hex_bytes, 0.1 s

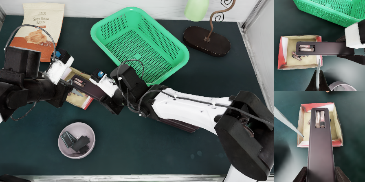R -78 649 320, -62 70 35, 50 0 87, 46. L -182 566 304, 38 79 49, 86 -10 -51, 4. Camera 728, 4 88 47, 100 -5 0

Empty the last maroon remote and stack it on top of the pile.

800800800800800800FC382E7EF7F981C82D80AFFF
